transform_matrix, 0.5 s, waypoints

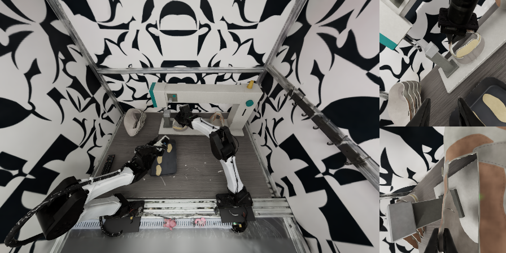R 548 10 131, 64 47 -61, -31 -57 -76, 5. L 339 114 176, 94 -24 -23, -33 -66 -67, 34. Camera -71 -41 802, 62 -5 -78, -7 -100 1
right matrix: 0.701 -0.311 0.641 0.548 -0.678 -0.568 0.466 0.010 0.219 -0.762 -0.610 0.131; gripper: 0.005
left matrix: -0.010 -0.329 0.944 0.339 -0.709 -0.664 -0.239 0.114 0.705 -0.672 -0.227 0.176; gripper: 0.034

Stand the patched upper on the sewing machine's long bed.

right matrix: 0.665 -0.344 0.663 0.567 -0.709 -0.570 0.416 0.009 0.234 -0.746 -0.623 0.109; gripper: 0.000
left matrix: 0.208 -0.256 0.944 0.386 -0.526 -0.843 -0.113 0.152 0.825 -0.473 -0.310 0.179; gripper: 0.027
